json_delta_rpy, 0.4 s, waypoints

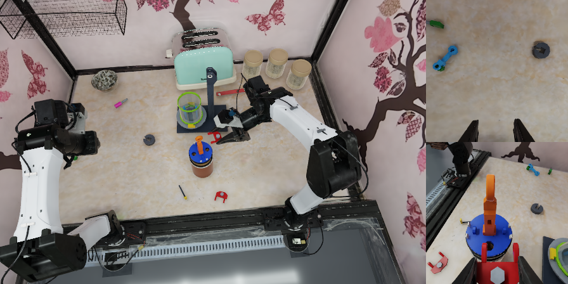R 249 -69 207, -17 86 -48, 97 25 9, 42. L 248 334 214, 41 1 -91, 1 -100 0, 34. Camera -133 -28 915, 45 -3 -89, -8 -100 -1

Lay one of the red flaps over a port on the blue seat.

{"right": {"position": {"x": -11.6, "y": 10.4, "z": -14.8}, "rotation": {"roll": -1.7, "pitch": 3.6, "yaw": 0.4}, "grip": 0.00}, "left": {"grip": 0.36}}
